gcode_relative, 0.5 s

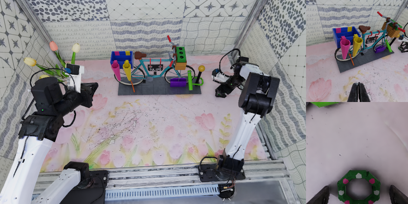R 441 -421 14, 19 17 -97, 66 -75 0, 81. L 289 208 319, 79 -47 -39, -44 -88 17, 0. Camera -117 2 858, 51 -2 -86, -5 -100 -1

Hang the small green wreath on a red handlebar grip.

T1 G91 G1 X0.2 Y0.1 Z-0.3 A0.0 B0.0 C-0.3 S21.3
